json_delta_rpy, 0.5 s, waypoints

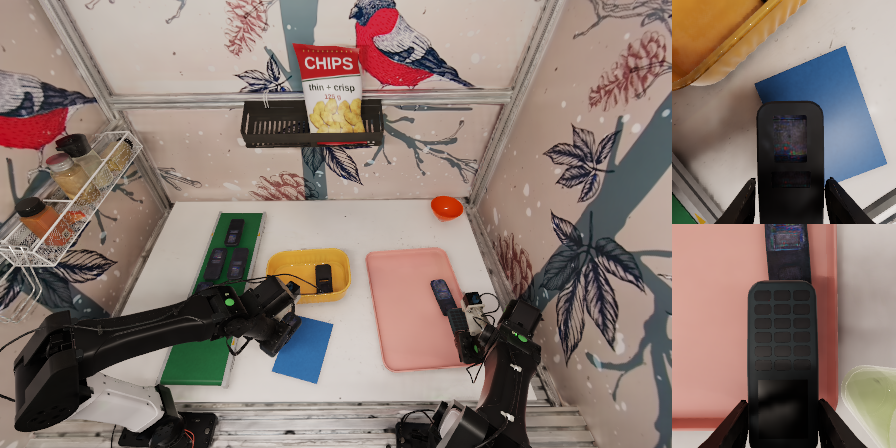R 201 -386 73, 46 3 -89, 13 -99 4, 45. L 198 77 93, 28 -18 -94, -54 -84 0, 46. Camera -131 -86 847, 68 4 -74, 4 -100 -1

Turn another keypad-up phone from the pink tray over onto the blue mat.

{"right": {"position": {"x": 1.2, "y": -0.9, "z": 2.5}, "rotation": {"roll": -0.3, "pitch": -0.5, "yaw": 0.1}, "grip": 0.39}, "left": {"position": {"x": 4.5, "y": -4.7, "z": 7.0}, "rotation": {"roll": -1.5, "pitch": -1.6, "yaw": 0.0}, "grip": 0.40}}
